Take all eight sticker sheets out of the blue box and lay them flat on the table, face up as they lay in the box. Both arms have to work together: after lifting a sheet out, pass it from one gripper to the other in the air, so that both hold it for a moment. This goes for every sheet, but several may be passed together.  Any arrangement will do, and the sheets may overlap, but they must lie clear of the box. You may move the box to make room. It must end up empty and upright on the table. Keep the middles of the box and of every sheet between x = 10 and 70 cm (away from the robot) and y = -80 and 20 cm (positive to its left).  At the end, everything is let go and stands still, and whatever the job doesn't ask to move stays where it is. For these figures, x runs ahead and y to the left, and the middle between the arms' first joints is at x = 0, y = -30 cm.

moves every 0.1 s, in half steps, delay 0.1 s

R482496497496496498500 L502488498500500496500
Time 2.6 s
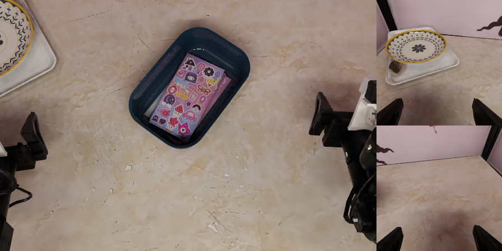C574 R576672313502538593600505496088 L418672303489536593599495513088

R466494494494490494500 L504474498500500490500
R420482488487478487489 L510434494505500478495
R381464485483468479489 L516394497510498466495
R347454481477460473485 L520360497512498454493
R339460473471458467491 L522354495510498446495
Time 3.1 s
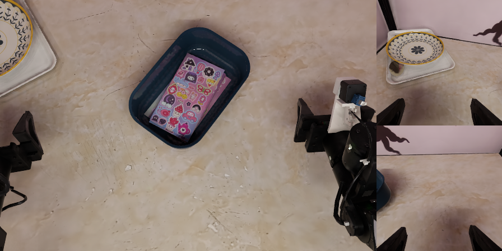C574 R561670311491544589600501510076 L419663301492535593598486514083

R341480465464458462486 L525368487505500442493
R346496457458458458490 L525382483499500440495
R348510455458458454485 L525384481495500438493
R346526453456456452490 L523378481497500438495
R348542449456456452486 L521376479499500440494
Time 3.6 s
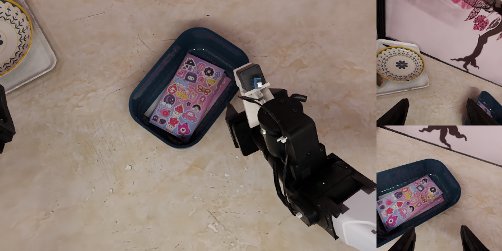C574 R523661307472561574589488543054 L423634301501528596588454512072

R350546451456454452491 L521382477501500442500
R360544452460456456487 L517412481498500454500
R368542452462456458491 L513436483500500464500
R406536454469464467493 L507464486499500478500
R440530459475472473500 L505476488499500486500
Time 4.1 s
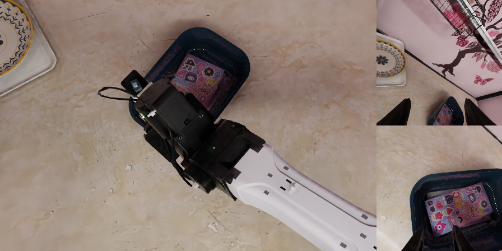C574 R489666302470581551569481570034 L427617300508526596571431513068

R483524467481484479500 L502474490502500494500
R499516478487490485500 L500466494506500496500
R503510484492494492500 L500464494508500498500
R501508488494494494500 L500462494510500498500
R496504492496496496500 L500466496510500500500
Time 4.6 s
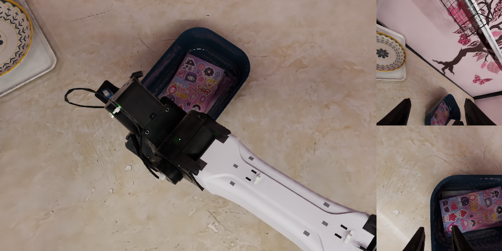C574 R485669299474587541561482577033 L427617299508529595568428516068

R494504492 L500476496506500500500
R494502494 L500488500
R496502494
R496502496
L500504500
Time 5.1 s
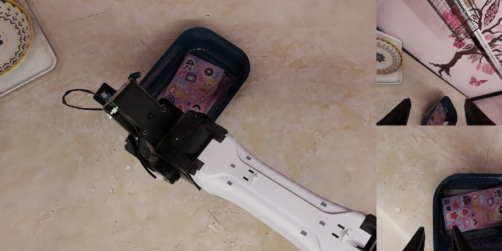C574 R485669298475588540560482578033 L427613298509525596568428513068

L500504500
L500504500
L500504500
L500504500
hold
L500504500
hold
R500514504
R498530506
R498560510500498502494
R497588512500498500494
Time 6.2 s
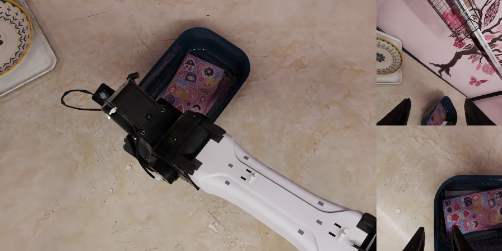C574 R484671298474588540560482578032 L427613298509525596568428513068

R502592510500498498495
R499578514
R499540512502498504489
R499512512504500504490
R502502508502500504487
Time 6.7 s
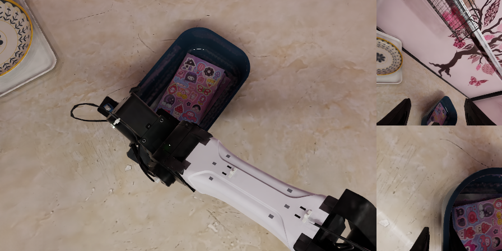C574 R483684298475589538558482580019 L427613298509525596568428513068

R506504504502500502492
R508506504
R508506502
R508504500
R508500502
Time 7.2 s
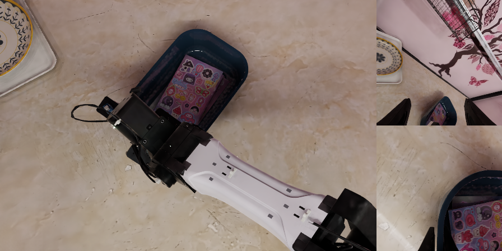C574 R482685299474588539558482580008 L427613298509525596568428513068

R506498502500502500491
R504496504500502500491
R502494504
R502494504
R502494504
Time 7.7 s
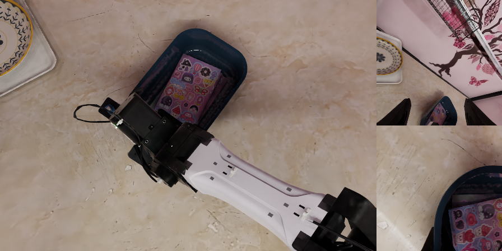C574 R483686298474589538557483580003 L427613298509526596568428513068

R502494504
R502494504
R502494504
R502494504
R502494504
R502494502
R500494502
R500494502
R500494502
R500494502
R498494502
R498496502
R498496502
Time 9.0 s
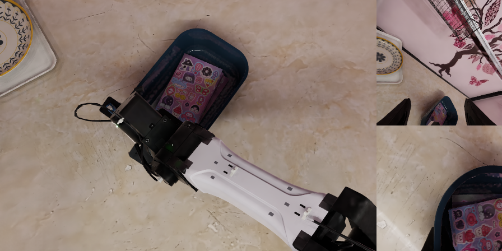C574 R483686299474589538558483580003 L427613298509526596568428513068

R498496502
R498496502
R496488504506498500497 L506498502502500496500
R496478508512496499497 L514498503502500494500
R495458516524492493497 L534494506503500486500
R493438524537486488497 L552486508507498478500
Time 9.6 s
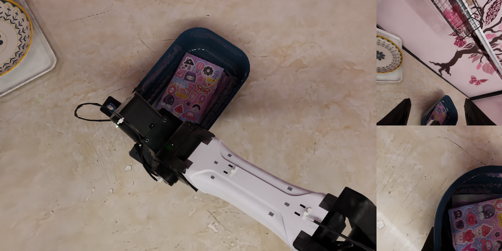C574 R484685299476589539558481579003 L428614298510526596567427513068

R492428534551482482497 L564482511507496470494
R484424537563478481497 L563480515510492466494
R482430539569476477497 L563478517510490462495
R486440539571476475497 L561478519510488460500
R492446542571476473497 L561476519510486460500
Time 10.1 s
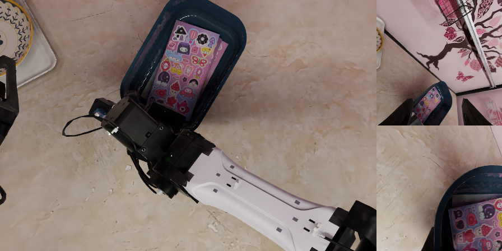C574 R484676305480577561546452575003 L445613299517523596555417511061

R492440544571478473497 L559474519510486460500
R486430545575478475497 L559470519512486458500
R480418545577476477497 L559466519512486458500
R478414543577476479497 L559460519514486457495
R478412541577476479497 L561454519514486457495
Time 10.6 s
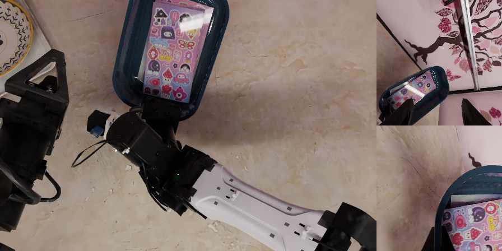C574 R484672312482554582523421557003 L461614302519519596537408511060

R478410541579476481497 L561446519516486455495
R482416539579476481497 L563440519518486455500
R482430535573478481497 L557442519518488455500
R488448534565482481497 L555446516516488457500
R489466524551484484497 L537450514514490465500
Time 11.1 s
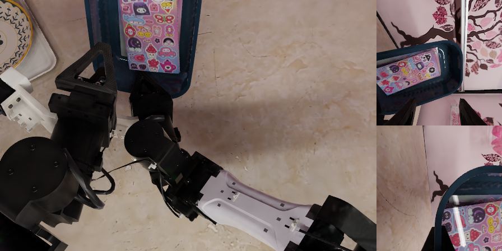C574 R481658320474519595504402521003 L476613304519512597516402509054

R487476511539484488497 L526452511511490470500
R484486499526486495497 L508458508511492478500
R484496493518488499497 L500462508509492484500
R486506491510488500497 L498468506509494488500
R486516491506490500497 L500472506506496492500
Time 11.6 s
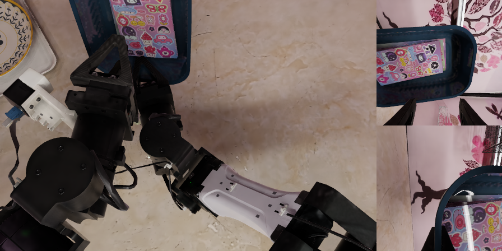C574 R482652323472504596498400503003 L481610305517507598505400507054

R486520491504490500497 L502474506506498492500
R488518493504492500497 L502476506506498494500
R492508494502494500497 L502478504504498494500
R496494496 L500486502
R498486498 L500492500
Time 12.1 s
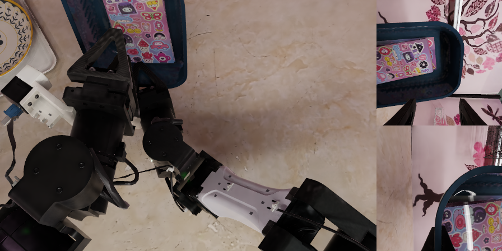C574 R480656322468504595496400502003 L481607306516505599502400504054

R498488500
R500492500
R500494500
R500494500
R502494500
R502494500
R502494500
R500494500
R502496500
R502496500
R500496500
R500496500
R502496504504500500497 L501506512
R502496510508500500497 L501508522
R501496518516500499497 L502514546500498500500
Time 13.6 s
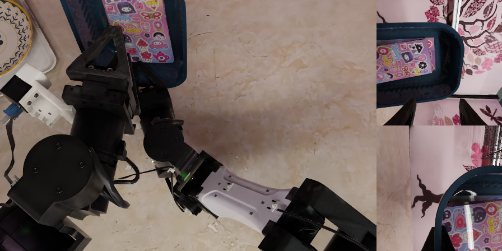C574 R480655322467502595497400501003 L481607306515505599501400504054

R503496528524500499497 L499518566
R504502540530500497497 L494516580504496498500
R502508546534500494497 L496514582506496496500
R502504548540498494497 L499504564506498496500
R500494546544498494497 L500494548508500496500
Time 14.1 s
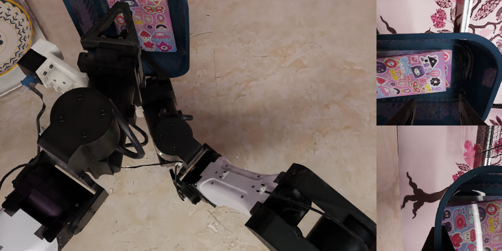C574 R481654328469490594496401488003 L481614319511508599503400507054

R498488538542496496497 L497486526508502496500
R499486528536496496497 L495482512508502496500
R495490512526496495497 L496488504502502498500
R494498502516496497497 L496492502496502500500
R492506498510496496497 L494500496480502501500
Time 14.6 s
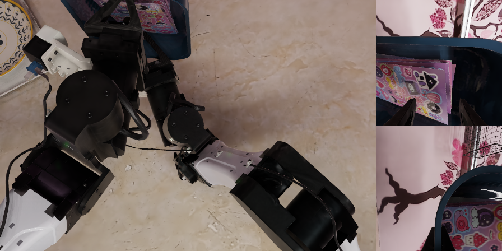C574 R482651335468472591494405469003 L482614323511506599502400506054

R492516498506496496497 L492510492466502502500
R494520500504496496497 L491526482446500506492
R494524502 L489542473432500507492
R494524502 L485562467421500511489
R498516504 L486592465413500514493
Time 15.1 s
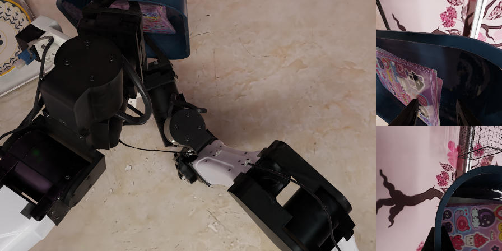C574 R481651335467469589495406465003 L482610322512527596502404527045

R498512502 L484610465411500514488
R498506500 L480614461413500514491
L478602459427500513491
L478586459439500511500
L480570461458498508487
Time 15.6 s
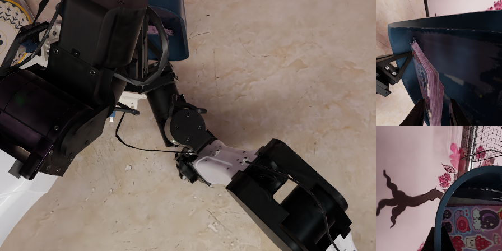C574 R481653335465469589493407465003 L483620319511564576507423563029

L481554467474498507489
L481542473484498505486
L483536479488498503491
L487520483492498502493
R500496498 L489508487
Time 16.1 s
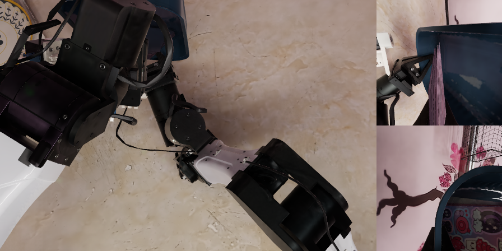C574 R481653335466470589493406466003 L481627315508574567510433573010

R500494498 L489504487
R500496500 L489504487
R502494500 L489504487
R502496500 L488504489
R502496500 L490504492
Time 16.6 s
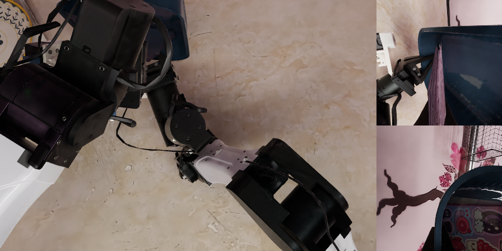C574 R481653335466470589493406466003 L481628315508574567509433574009

R502496500 L492504494
R502496500 L492506496
L492506496
L494506498
L496506498
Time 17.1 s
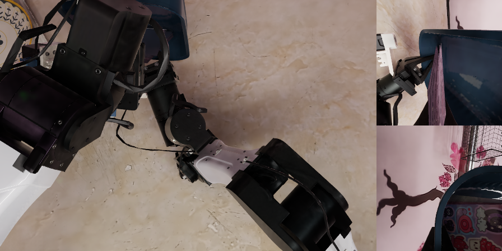C574 R481653335466470589493406465003 L480627314508574567509433574009

L498506500
L500506500
L500504500
L500504500
L500504500
L500504500
L500504500
L500504500
L500504500
hold
L500494490
L499484478
L492454446500502502500
L488426413502504502500
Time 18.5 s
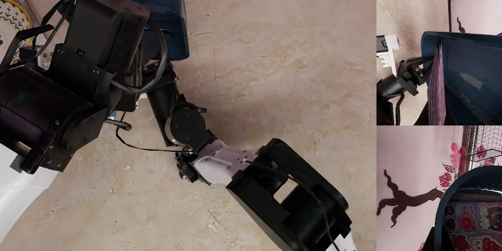C574 R481653335465470589493406466003 L479627313507575565509434575009

R504502498494500502497 L469412383516518509500
R506510496486500499497 L460406370531534513500
R516526493464498500497 L443424377545548522500
R526540491446496500497 L446432402557558527500
R534554490430494499497 L463446438563564529500
